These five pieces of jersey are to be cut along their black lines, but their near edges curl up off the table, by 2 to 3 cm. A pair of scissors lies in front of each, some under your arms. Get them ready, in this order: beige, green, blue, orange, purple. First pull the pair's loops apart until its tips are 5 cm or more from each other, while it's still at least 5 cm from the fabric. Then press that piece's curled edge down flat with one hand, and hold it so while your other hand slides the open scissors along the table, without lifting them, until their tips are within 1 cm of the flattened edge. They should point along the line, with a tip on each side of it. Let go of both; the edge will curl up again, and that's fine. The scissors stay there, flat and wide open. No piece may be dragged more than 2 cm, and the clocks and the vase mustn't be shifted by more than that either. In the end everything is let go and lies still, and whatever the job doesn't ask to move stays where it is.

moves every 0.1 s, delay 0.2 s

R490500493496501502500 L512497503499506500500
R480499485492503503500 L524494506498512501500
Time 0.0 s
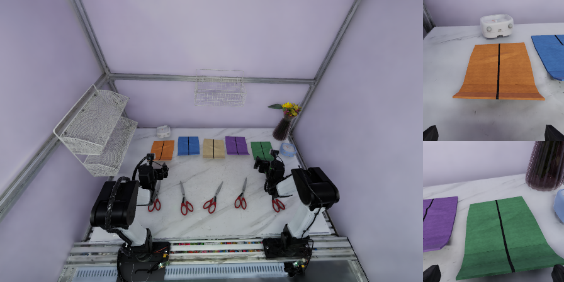C548 R585701397507530595599507490094 L431701383490538592599506508095

R471497477488505505490 L534492509497517501490
R468495472486507506490 L540486512497520502490
R474501471484509505494 L539484512498520502494
R477506471482511505486 L536487510497520502487
R477507470481512505486 L535490507496519502487
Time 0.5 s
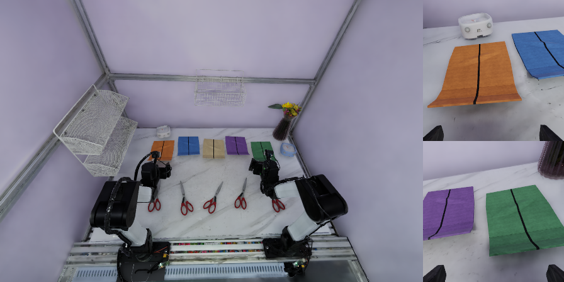C548 R574699391505539592599510490085 L439699386502541591600506495085

R478505471482512505492 L533492506496518502493
R478502469482512504486 L534491506497518502488
R479501468482512504486 L533490506497518502488
R480501468482512504492 L532491506497517502493
R480500467482512504486 L532492506496517502488
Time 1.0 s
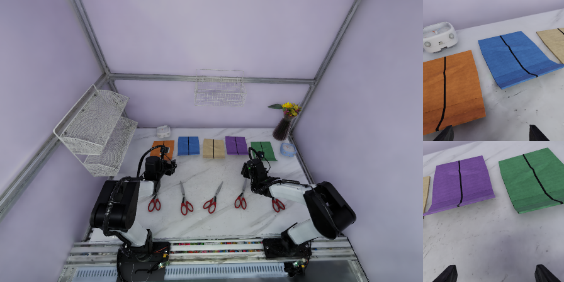C548 R560699381508558581597513481062 L450696390520544587596506474064

R479500466482512503486 L533495505495518502488
R480503466483511502492 L532498505495518502493
R480506465482511501486 L533499504495518502487
R480506464481511501486 L533499503495518502488
R480504466482511501492 L532498503495518502494
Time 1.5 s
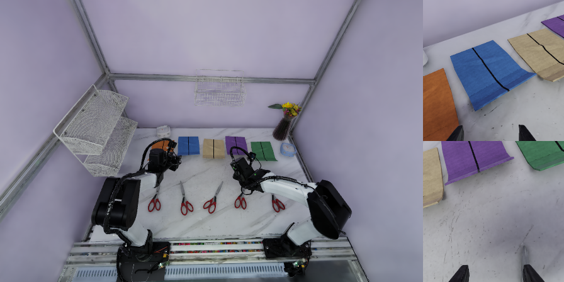C548 R547696370508573567594516471041 L461692394536547581590506457046

R477502465482510503493 L533497503495518502488
R476503463481510503493 L533497503495518502488
R477503464481509502500 L532498502495518502493
R476503464480509502500 L532498501495518502487
R476503463480508502500 L532498501494518502488
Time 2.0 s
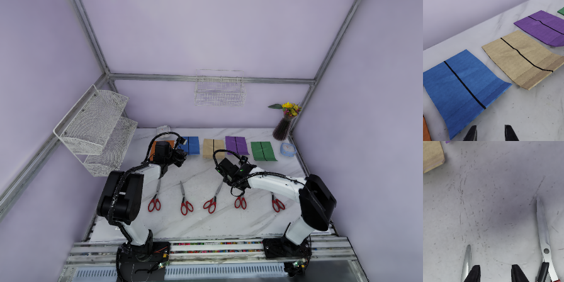C548 R534696359509585551591515460024 L472690397550550571580506440026

R477502463481508502500 L532498500494518502493
R476501462481508502500 L532499501494518502492
R475501462480508502500 L532501500494519502492
R476501463480507501500 L531503499494518501500
R475505463480507501500 L530508499494519501496
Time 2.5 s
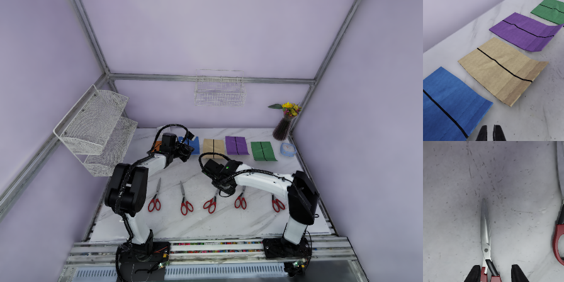C548 R520695349505594533586513451024 L482687401561553559567504426006

R477507462480507501500 L528512499494518501500
R479509464481507500500 L526513500495518501500
R488507472485506499500 L519511497495514501500
R496512480488504498500 L514512496496511500500
R502516486491503498500 L511513497497509500500
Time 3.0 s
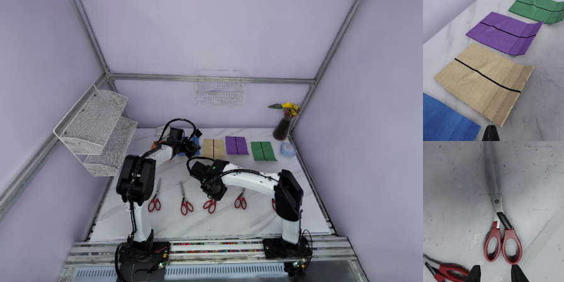C548 R508696338500599513582507444024 L492690405569557544553502415000

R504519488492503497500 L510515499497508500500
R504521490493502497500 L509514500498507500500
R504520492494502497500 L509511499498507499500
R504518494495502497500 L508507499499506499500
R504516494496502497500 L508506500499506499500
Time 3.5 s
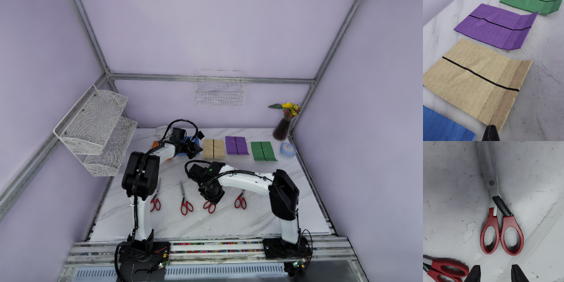C548 R506701335499600505580504441024 L494695406571559538547500412000

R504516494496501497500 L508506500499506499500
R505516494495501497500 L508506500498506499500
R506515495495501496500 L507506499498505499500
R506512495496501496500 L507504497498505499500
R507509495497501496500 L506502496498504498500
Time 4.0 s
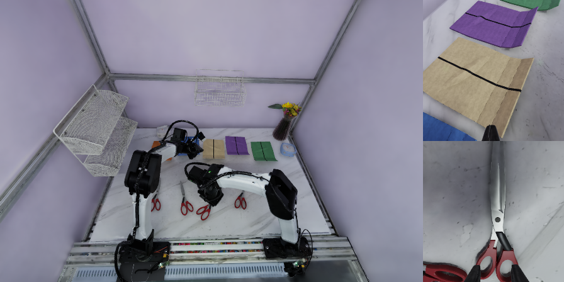C548 R505704334497600502580503440024 L495698407572559536544500410000

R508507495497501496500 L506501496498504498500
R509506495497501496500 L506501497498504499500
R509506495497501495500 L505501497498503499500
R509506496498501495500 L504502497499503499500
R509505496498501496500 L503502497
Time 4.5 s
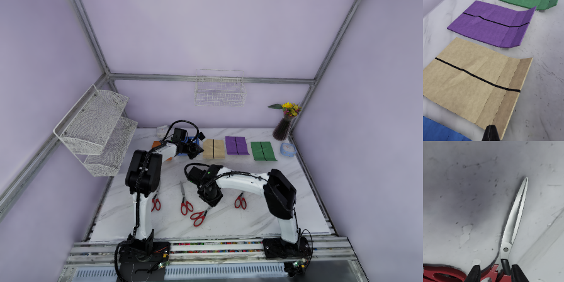C548 R504706333497600501580503440024 L495698407573559534543500410000

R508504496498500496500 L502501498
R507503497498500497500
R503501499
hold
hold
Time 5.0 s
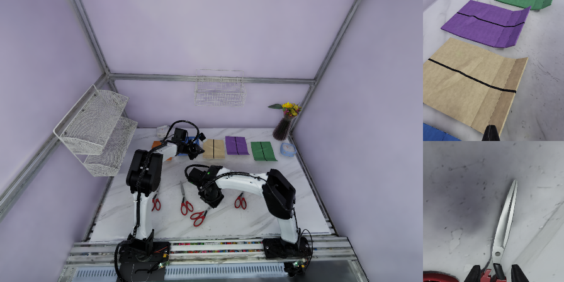C548 R506707332501600499580499439024 L496699406575558532541498409000

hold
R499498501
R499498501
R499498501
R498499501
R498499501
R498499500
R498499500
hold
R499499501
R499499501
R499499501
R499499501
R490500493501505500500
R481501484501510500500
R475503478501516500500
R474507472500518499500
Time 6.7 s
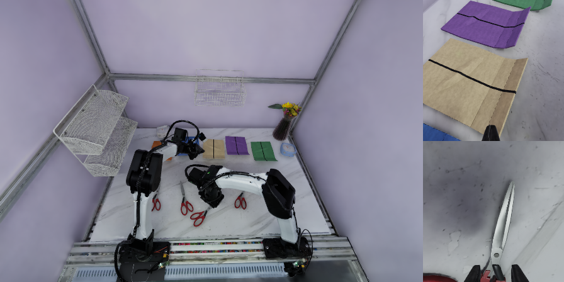C548 R505707332500600499578499438024 L496699406575558532541498409000

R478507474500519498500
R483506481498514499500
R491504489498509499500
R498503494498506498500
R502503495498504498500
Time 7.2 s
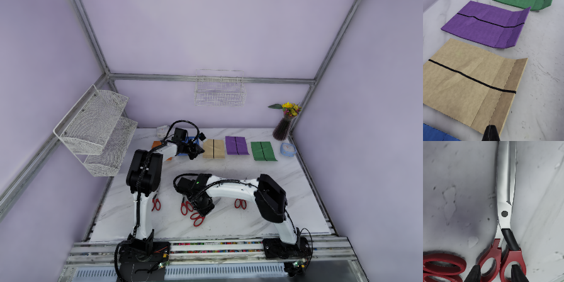C548 R495708324499600499568500426024 L496699406575558532541498409000

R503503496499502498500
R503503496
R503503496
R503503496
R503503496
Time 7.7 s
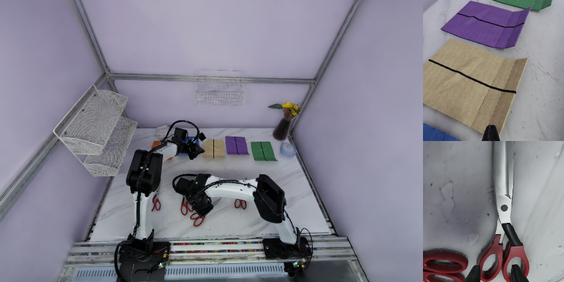C548 R494708323499600499565500424024 L496699406575558532541498409000

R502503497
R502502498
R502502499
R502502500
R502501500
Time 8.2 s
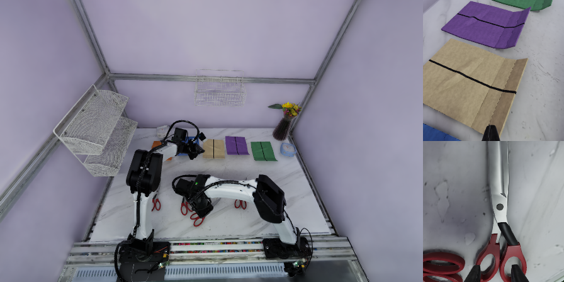C548 R495708323500600498565499424024 L496699406575558532541498409000

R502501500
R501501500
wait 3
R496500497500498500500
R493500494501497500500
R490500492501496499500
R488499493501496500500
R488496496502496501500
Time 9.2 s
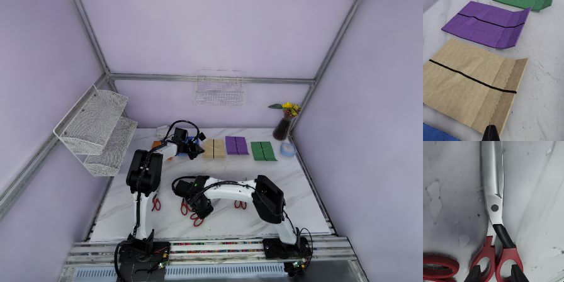C548 R495710321502600498566497425024 L496699406575558532541498409000

R490495498502497501500
R490495498502497501500
R489495498502497501500
R492496500502498501500
R494495502502498501500
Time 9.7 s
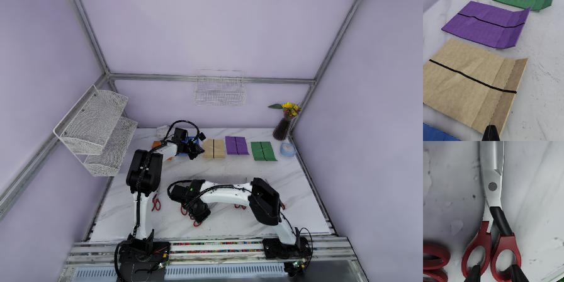C548 R492711317503600497569496427024 L496699406575558532541498409000

R496495504
R496495504
R496495504503499501500
R496495504503499501500
R496495504
R497497502
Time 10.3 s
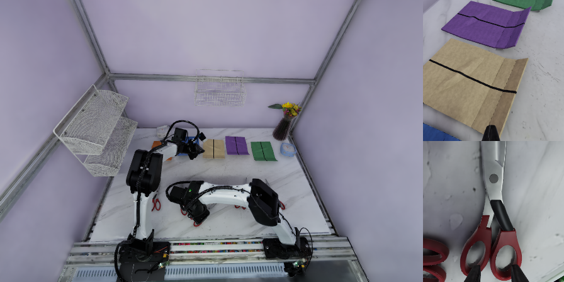C548 R491710317503600498569497428024 L496699406575558532541498409000

hold
hold
hold
hold
hold
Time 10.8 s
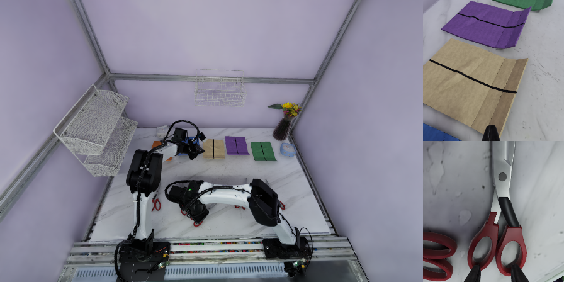C548 R490710318502600500570499429024 L496699406575558532541498409000

R500505500
R500509499499500501500
R500512498
R500512498
R499512499
R498512499
R499514499
R500515499
R500513498
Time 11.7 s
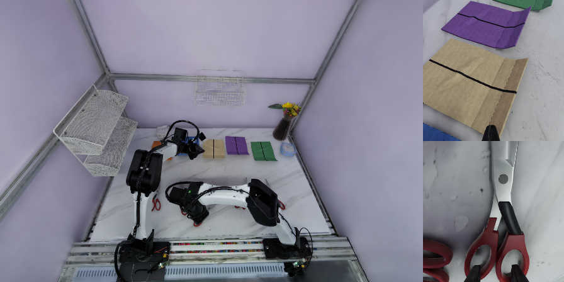C548 R491713317502600500570499429024 L496699406575558532541498409000

R499509499
R499506499
R499505499
R499505499
R500505498
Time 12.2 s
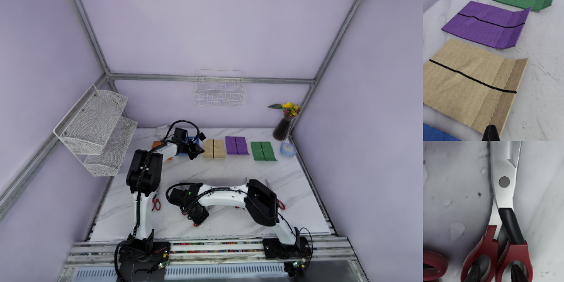C548 R491715317502600500570499429024 L496699407575558532541498409000

R500504498
R500502499
hold
hold
R503500499499498501508
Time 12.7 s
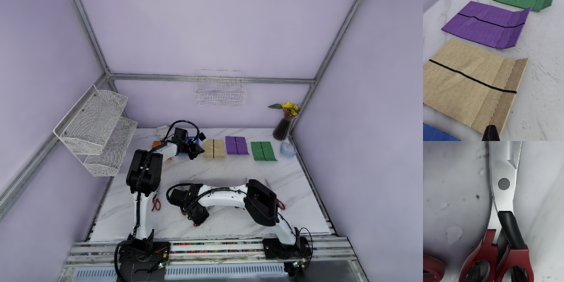C548 R491716317502600500570499429024 L496699407575558532541498409000

R506500500499496501508
R512501502499492501517
R517501504500490501513
R521501505500486500521
R525501508500485499514
R528501510500484498521
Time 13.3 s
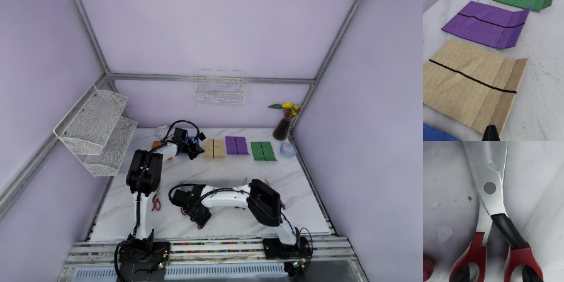C548 R493716316500600499576499436047 L496699407575558532541498409000

R531501512501483498514
R531500512502483497521 L502508499499500501500
R529500512502484496514 L504516498499500502500
R525500510502486496518 L505523498498500503500
R521500509502489496511 L506531496498500504500
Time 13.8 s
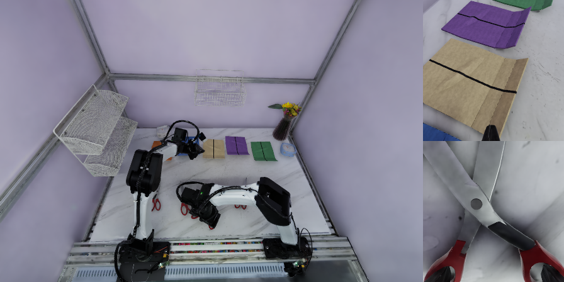C548 R501716317498600497589501455084 L496699407574558533541499409000

R518500508503493496507 L504538495496500505500
R516500508503496496500 L501541494496499505500
R515500508503499496500 L499539493495499504500
R514500508502500496500 L498532493496500503500
R514500508502501496500 L498529494496500503500
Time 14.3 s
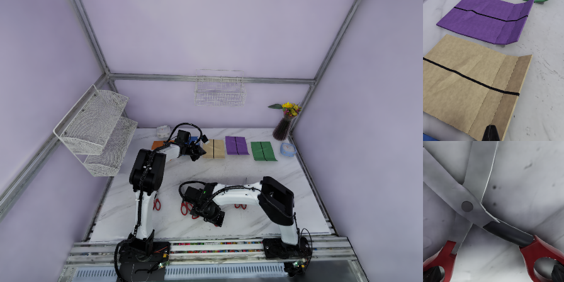C548 R503716317497600497593501464094 L499704407573561533541500409000

R514500508502501496500 L498527493497500503500
R514500508502501496500 L498528492496500503500
R514500508502501496500 L499530492496501503500
R514500508502501496500 L499530492496501503500
R514500508502501496500 L499530491496501503500
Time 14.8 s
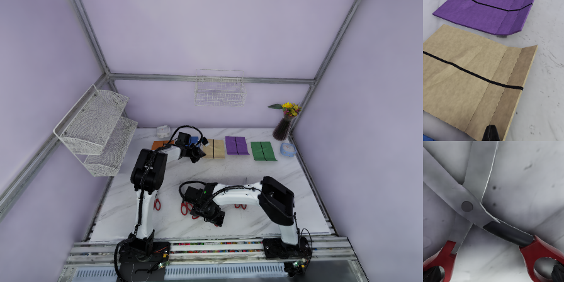C548 R503716317497600497594501465094 L498708407571562533542500409000

R514500508502501496500 L499526491496501503500
R514500508502501496500 L499523492497501503500
R514500508502501496500 L499521492497501503500
R514500508502501496500 L498521492497501502500
R514500508502501496500 L498520492497501502500
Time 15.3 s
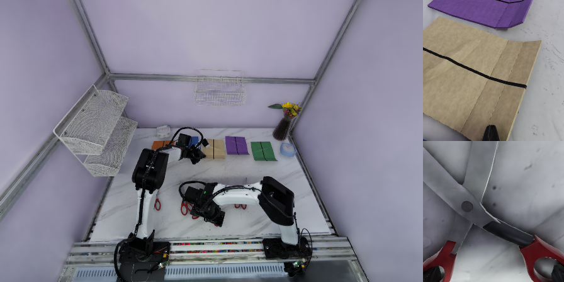C548 R503716317497600497594501465094 L498711407571563532542500409000

R514500508502501496500 L498520492496501502500
R514500508502501496500 L498519492496501502500
R514500508502501496500 L499512494
R514500508502501496500 L500505496
R514500508502501496500 L500503497
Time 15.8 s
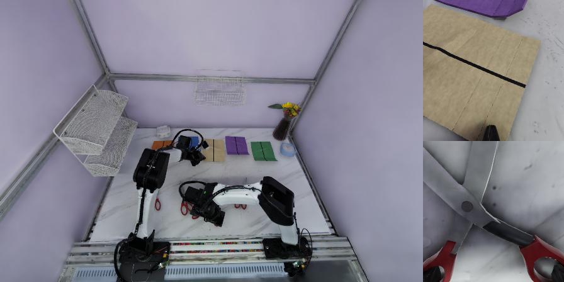C548 R503716317497600497594501465094 L498715405570564531541499409000

R514500508502501496500 L500502497
R513500508502501496500 L500502497
R514500508502501496500 L500503497
R514500508502501496500 L500502497
R514500508502501496500 L500502497
R514500508502501496500 L499502497
R514500508502501496500 L499502497
R513500508502501496500 L499502497
R514500508502501496500 L500502498
R516499513502499496500 L500502498
R517498519502498496500 L500501498
R520498529502496496500 L500501499
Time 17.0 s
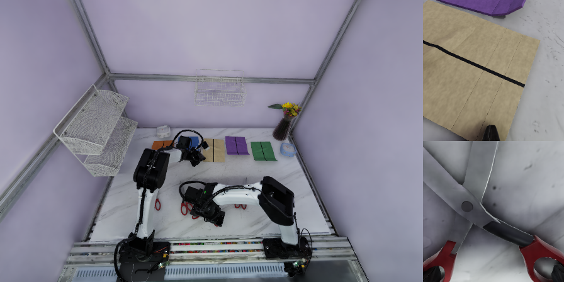C548 R503716317497600497594501465094 L498715405570564531541499409000

R523498537503495496500
R524498542503493496500 L500501499
R521498543503491496500 L500501499
R520498543503490497500
R518499544503489497500
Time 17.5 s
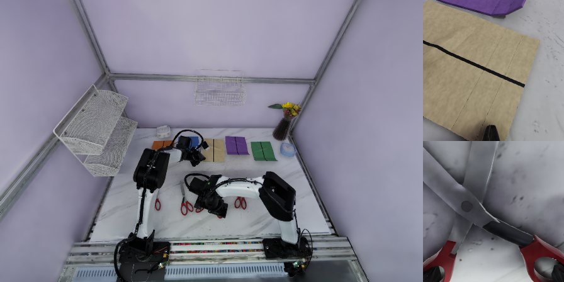C548 R507716327498600496595501470094 L498715405570564531541499409000

R518499545503489497500
R517498546503489497500
R515498545503490497500
R515499544503492497500
R511499533503494498500
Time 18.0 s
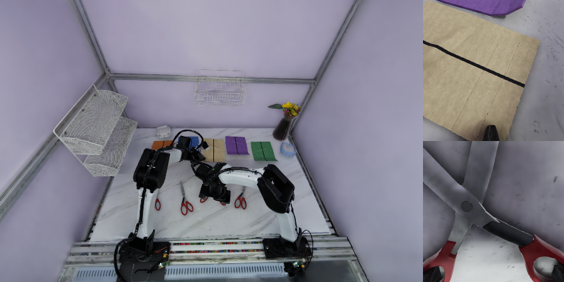C548 R512716343499600495599500483094 L498715405570564531541499409000

R509498530503496498500
R508499528503498498500
R507499530503499498500
R506499525504500498500
R506499524504501498500
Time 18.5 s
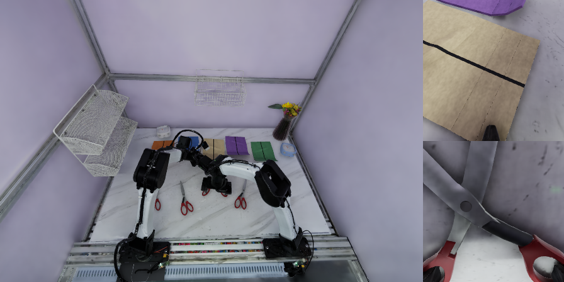C548 R514716351500600495599500489094 L498715405570564531541499409000

R505499522504501498500
R505499523504502498500
R505499524504502499500
R505499523504502499500
R505499523504502499500
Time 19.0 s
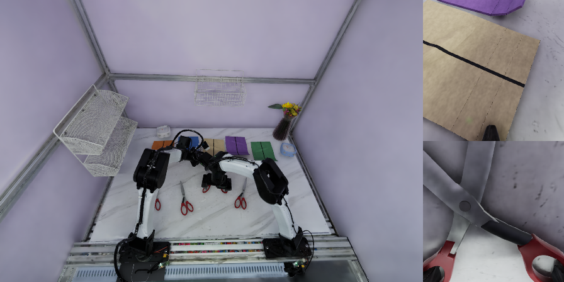C548 R514716356500600495599499490094 L498715405570565530541499409000

R505499522504502499500
R505499519504502499500
R504499516504502499500
R504500514504502499500
R504500514504502499500
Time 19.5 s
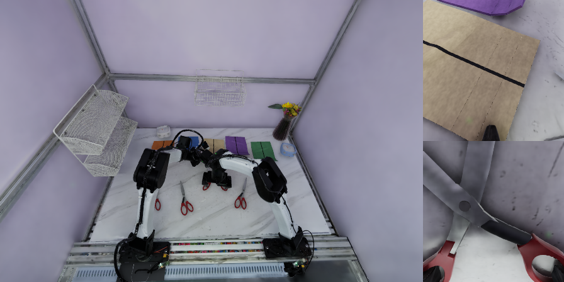C548 R514716358500600495599499490094 L498715405570565530541499409000

R504500514504502499500
R504500514504502499500
R504500513504502499500
R503500512503502499500
R503500509503502499500
R502500506
R501500502
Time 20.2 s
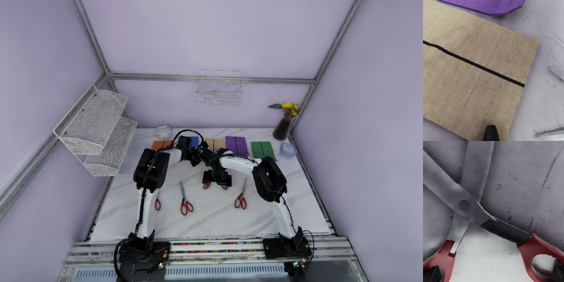C548 R515715361501600497599499489094 L498715405570565530541499409000

hold
hold
R501500504500504499500
R501500507500507499500
R501500508500508500500
R501500504499506500500
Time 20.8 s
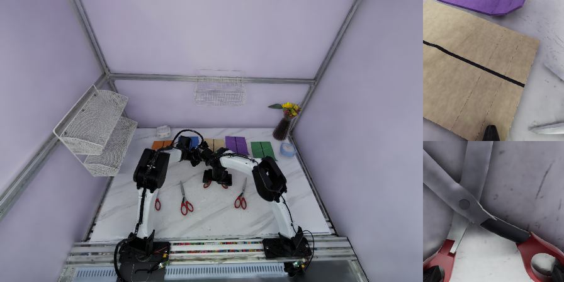C548 R515715362502600498599498487094 L498715405570565530541499409000

R500500500499504500500
hold
R499500498
R498500497
R498500498
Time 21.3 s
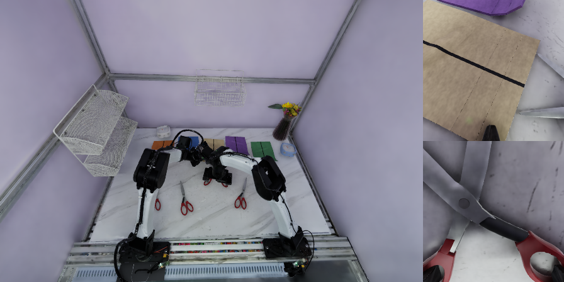C548 R515715364502600499598498482094 L498715405570565530541499409000

R498500498
R498500498
R498500498
R498500498
R498500498
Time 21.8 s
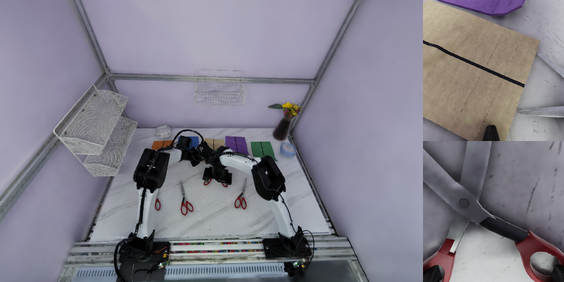C548 R515715364502600499598498481094 L498715405570565530541499409000

R499500498
R498500498
R498500498
R499500498
R499500498
R499500498
R499500498
hold
R499488499 L500489502
R499476499 L500477504
R500455499500498501500 L500456504
R502438498500496500500 L499436505503499499500
R516443491499493499491 L499422505507499497500
R519458488499493498491 L500426512512499495500
R531469481498492497494 L501424513515499493500
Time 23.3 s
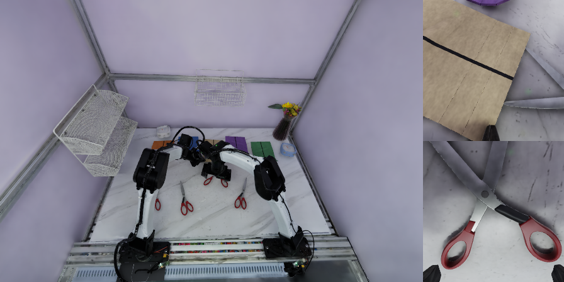C548 R513706366499600499598501481093 L498713401567571522541489409000

R534470481499491498500 L501428511514499492500
R541474479500490499485 L515434510514499491500
R544475480502489501486 L530436511515499490500
R543480482503488502492 L540439512515499489500
R540483485504487503485 L546446516516499489500
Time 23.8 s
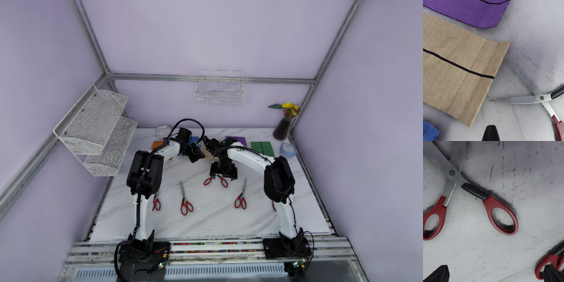C548 R524699361503600495599496488075 L499700398568570522541489409000

R537486487504487503486 L546448522517497488500
R537488486504487503492 L546451526518496488500
R537488485504487503486 L548455527517495488500
R538488485505487503486 L550461527516496488500
R537488485505487502492 L549467527515496488500
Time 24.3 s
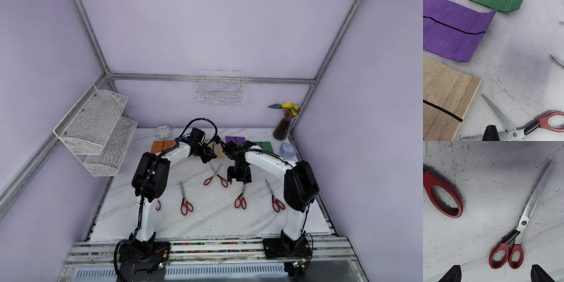C548 R542697354503600494600497497055 L516694394571567522538490408000

R538490485504486502485 L549469527514495487500
R539491485504486502485 L549467526514495487500
R539492484504486502492 L550464526515495486500
R539492483504486501494 L551461526515496486500
R538492483504485501494 L552461525515496485500
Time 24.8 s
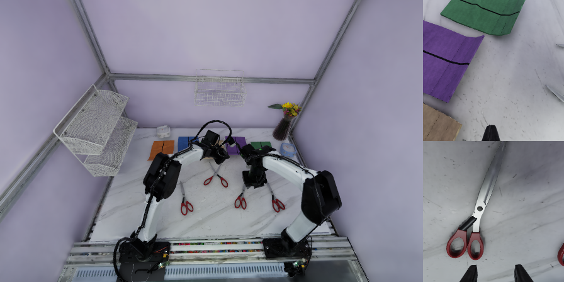C548 R558696348502600495600498506030 L533695394572565524538491408000

R538493483503485501500 L551461525514496485500
R540495483503485500500 L551463524513496485500
R540495481502485500500 L551462523513496485500
R539496480502484500500 L551462523513496485500
R539499479502484500500 L550466522513496485500
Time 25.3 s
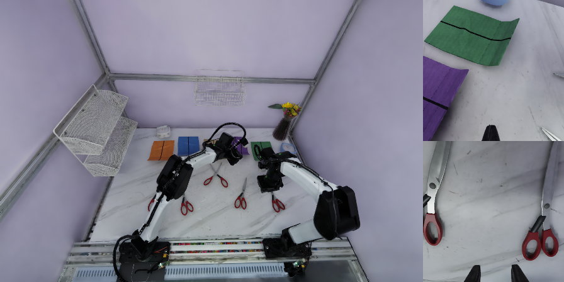C548 R574696343501600497599500516024 L552696396574561526538494408000

R538503478501483499500 L549470522512496485500
R534505478501484499500 L545473522511496485500
R523503485501485499500 L533472522510496486500
R513508491502487499500 L522476522509496487500
R507512496503489499500 L515477523509496487500
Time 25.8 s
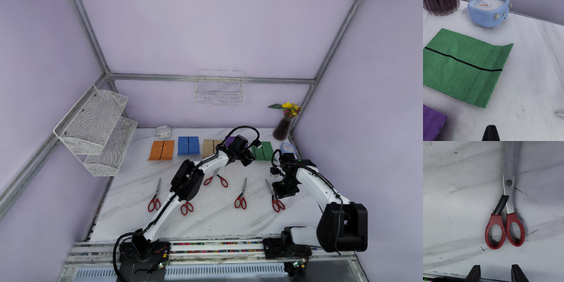C548 R590697337500600496597501525024 L569698397577557529538496408000

R505515496503491499500 L514478524510497487500
R505512498503493499500 L514477525510497487500
R504509501504494499500 L514473525511497486500
R503507501504495499500 L514468524511498486500
R503507500503495499500 L514465523511498486500
